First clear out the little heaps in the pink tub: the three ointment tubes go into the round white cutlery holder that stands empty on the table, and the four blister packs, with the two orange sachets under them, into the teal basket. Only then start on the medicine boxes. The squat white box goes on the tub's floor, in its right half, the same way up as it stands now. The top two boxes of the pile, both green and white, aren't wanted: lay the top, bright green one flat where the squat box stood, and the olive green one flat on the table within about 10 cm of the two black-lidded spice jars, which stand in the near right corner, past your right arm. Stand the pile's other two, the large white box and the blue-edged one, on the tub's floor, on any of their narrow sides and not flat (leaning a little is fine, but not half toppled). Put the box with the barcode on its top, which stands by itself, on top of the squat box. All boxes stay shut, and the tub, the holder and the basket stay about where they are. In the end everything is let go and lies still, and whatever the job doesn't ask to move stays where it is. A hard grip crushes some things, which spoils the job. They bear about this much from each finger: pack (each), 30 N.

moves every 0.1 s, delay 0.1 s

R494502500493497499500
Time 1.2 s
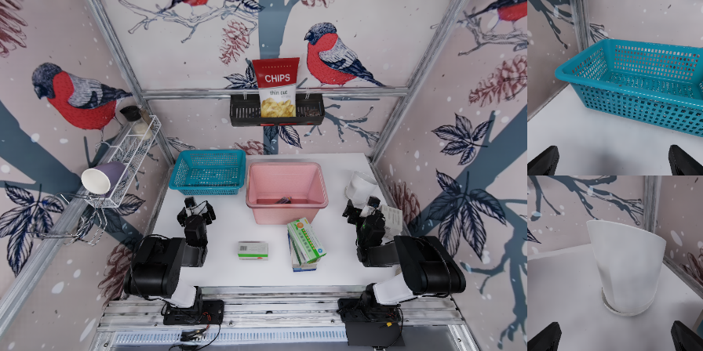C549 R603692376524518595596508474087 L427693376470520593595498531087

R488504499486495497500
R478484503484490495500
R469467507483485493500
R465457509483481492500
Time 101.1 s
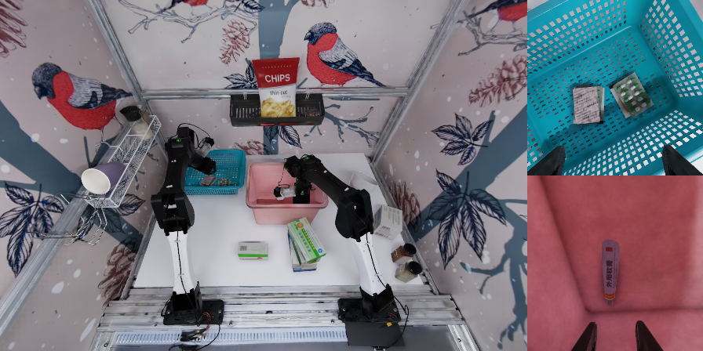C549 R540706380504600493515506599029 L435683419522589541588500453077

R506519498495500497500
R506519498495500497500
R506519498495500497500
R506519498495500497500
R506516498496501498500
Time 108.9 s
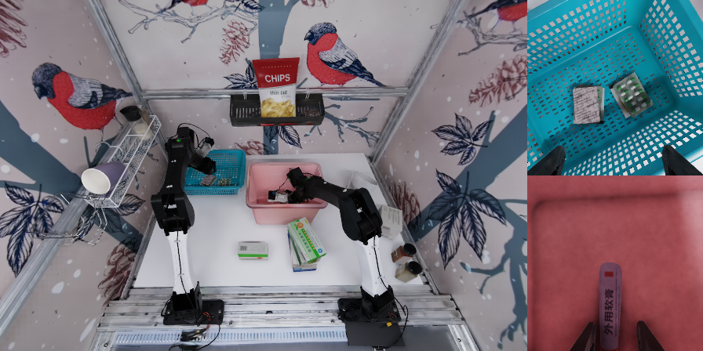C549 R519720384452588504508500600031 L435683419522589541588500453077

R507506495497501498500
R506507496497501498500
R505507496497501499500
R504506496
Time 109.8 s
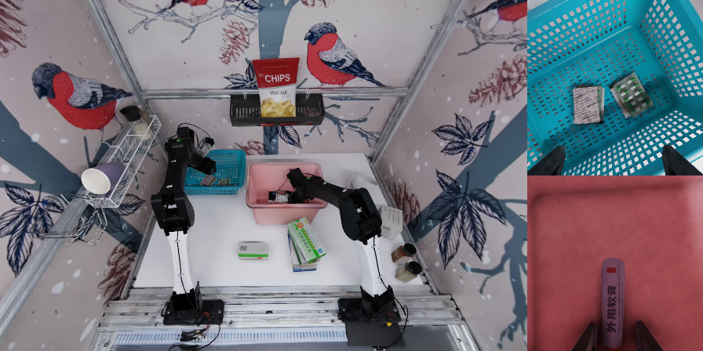C549 R519720383453588503508502600028 L435683419522589541588500453077

R504502496498500499494
R502501496499500499494
R501499497499500500494
R501499497499500500494
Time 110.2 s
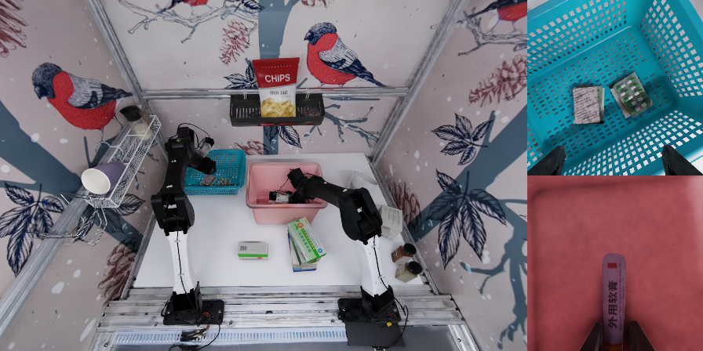C549 R520721383453589502509503600019 L435683419522589541588500453077

R501498497499500500494
R502492494497499499494
R503485491495498499494
R502474493495499499495
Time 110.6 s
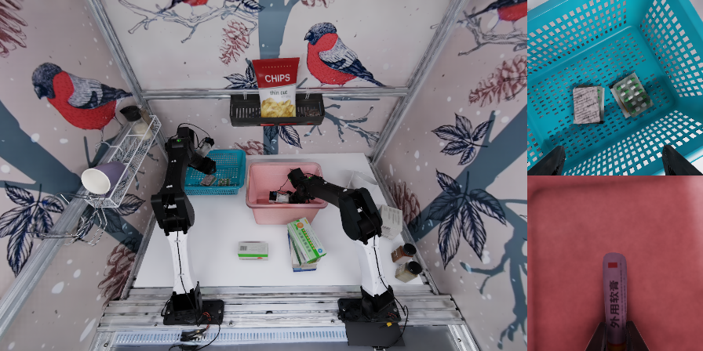C549 R521721382454589501509504600014 L435683419522589541588500453077

R502465497496499499495
R500449506498504500507
R500437511499509501500
R503429513499514502500
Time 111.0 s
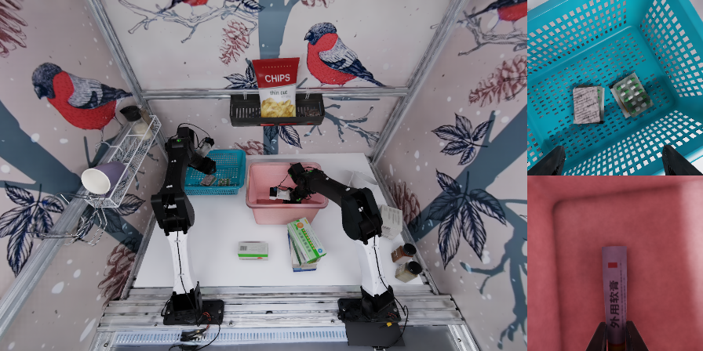C549 R521712383456590497511508599014 L435683419522589541588500453077

R506426512499517503500
R510423509499519506500
R513419507499522508500
R517420504498523510500
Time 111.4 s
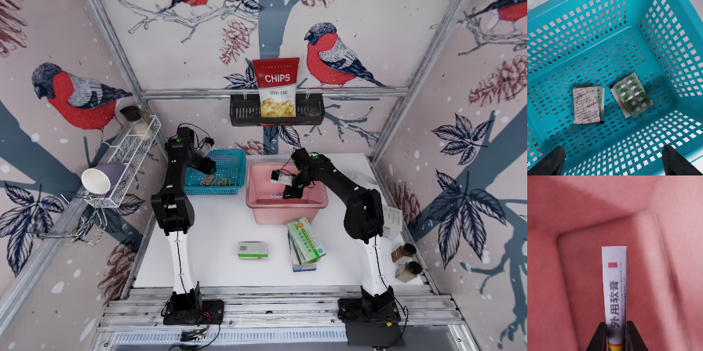C549 R523695388454589503527511596014 L435683419522589541588500453077

R518419503498523513500
R520427500497523514500
R520434497496523515500
R520442497495522515500
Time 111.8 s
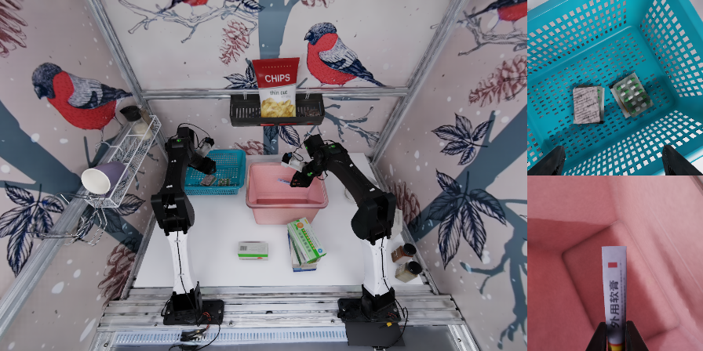C549 R530678392449585512549518585014 L435683419522589541588500453077

R519446498495521516500
R519450499495521516500
R519451500495521516500
R518453500495521515500
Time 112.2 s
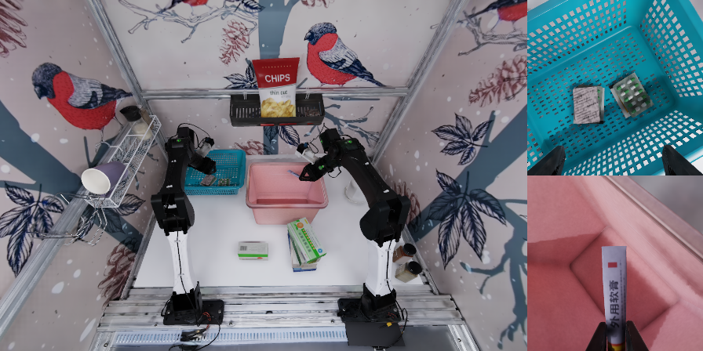C549 R539670393444581517566531568014 L435683419522589541588500453077

R518456501494521515500
R517458502494521515500
R518459503495521514500
R518460503496520514500
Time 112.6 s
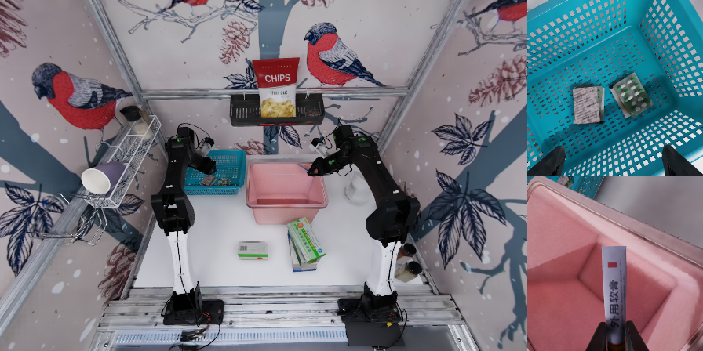C549 R547666395441578521576546546014 L435683419522589541588500453077

R518459504496520514500
R518460504496520514500
R518462505496521514500
R517465505496521513500
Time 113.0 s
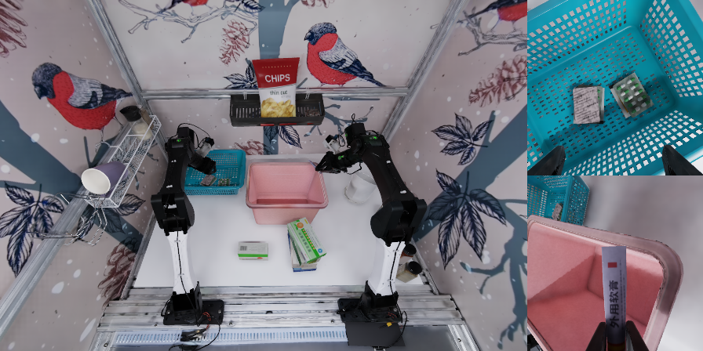C549 R556663398439575526579557521014 L435683419522589541588500453077

R517466506496521513500
R517467507497520513500
R518468508498520513500
R519470509498521512500
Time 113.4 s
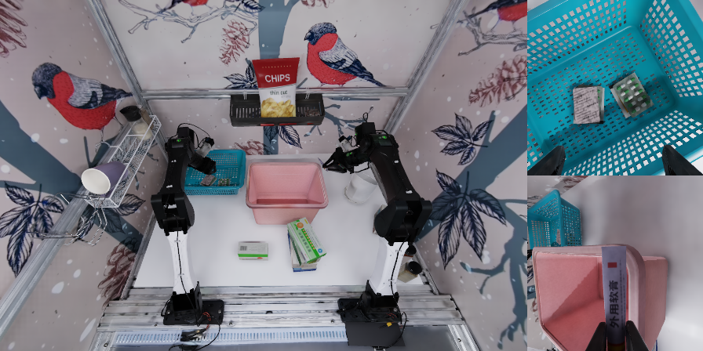C549 R563662400439573531575566494014 L435683419522589541588500453077

R519471509498521512500
R518473508497521512500
R518474508497520512500
R519474508497520512500
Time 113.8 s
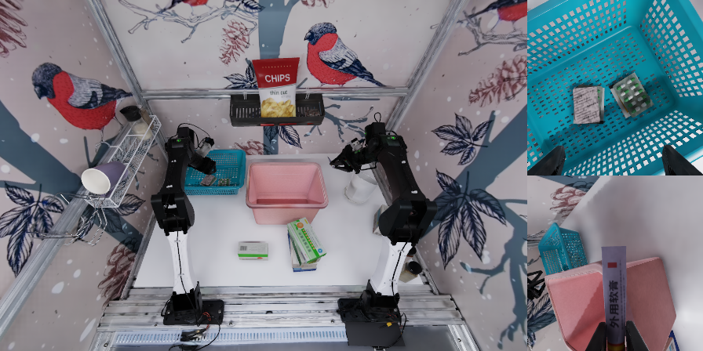C549 R571662403440571537565570469014 L435683419522589541588500453077

R519476508497520512500
R520478509497521512500
R520480509497521512500
R520481509496521511500
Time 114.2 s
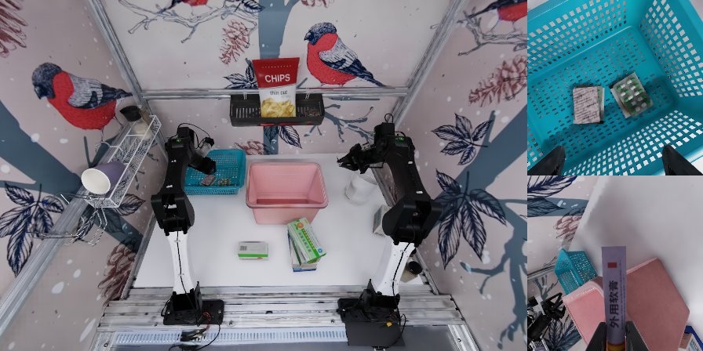C549 R579662405442570542548571448014 L435683419522589541588500453077

R520479509497520511500
R520480509497520511500
R521482510496521511500
R521485510496521511500
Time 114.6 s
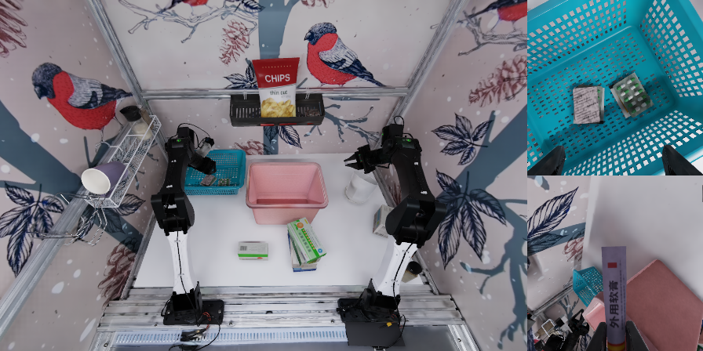C549 R587663406445570546527567431014 L435683419522589541588500453077

R521488510495521511500
R522491510494521511500
R523494510493521510500
R523498511492520510500
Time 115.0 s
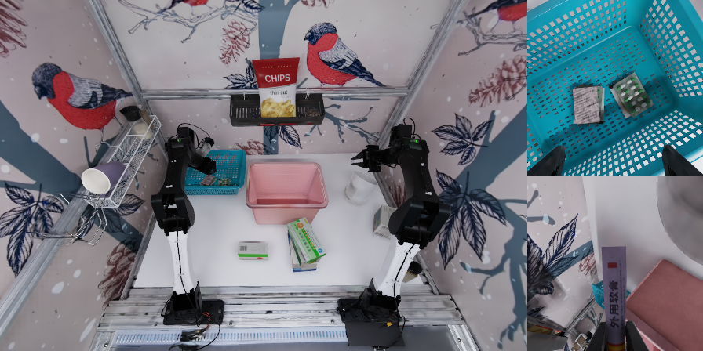C549 R594663407448569551502560420014 L435683419522589541588500453077

R524500511492521510500
R523500510491521510500
R523499508490521510500
R523500508490521509500
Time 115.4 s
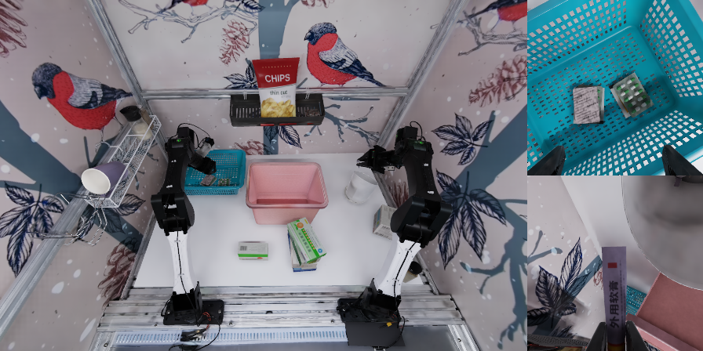C549 R601666409451570552478548415014 L435683419522589541588500453077

R522502506489521509500
R520503504488520509500
R517501504490518508500
R513499503492514506500
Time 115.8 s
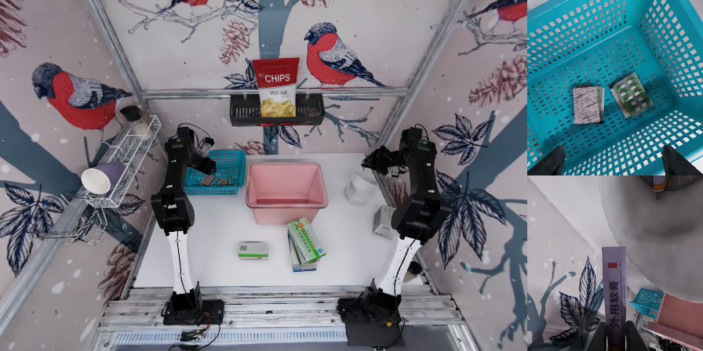C549 R608669410454572552457533416014 L435683419522589541588500453077

R510499502494512505500
R509498503495510504500
R508497503496509503500
R508497504497508502500
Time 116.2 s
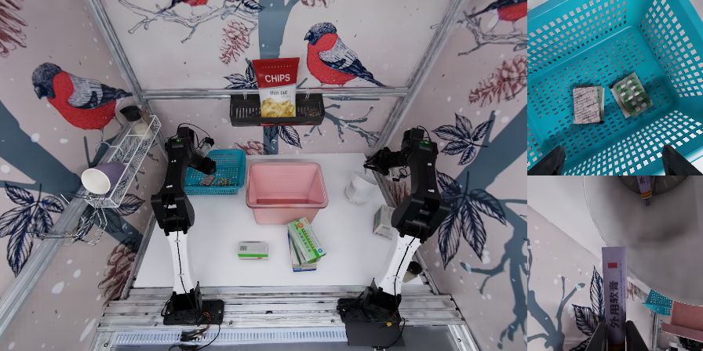C549 R611671410455573551445522420014 L435683419522589541588500453077

R507498503497507502500
R506497503497506502500
R506496504498506501500
R505496503499505500500
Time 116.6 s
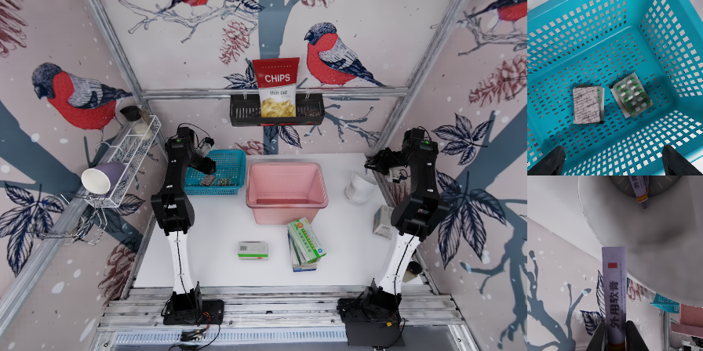C549 R612672411456574550439516423014 L435683419522589541588500453077

R505496502500503500500
R504495502
R504495502
R502494502
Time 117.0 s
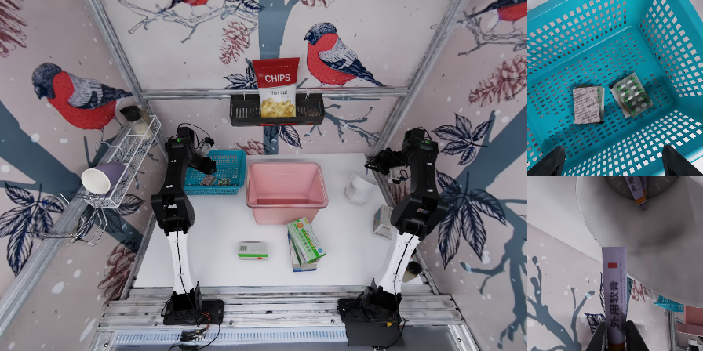C549 R613672411456575550436513424014 L435683419522589541588500453077

R501493502502500498500
R501493502502500498500
R501493503502500498500
R501495502
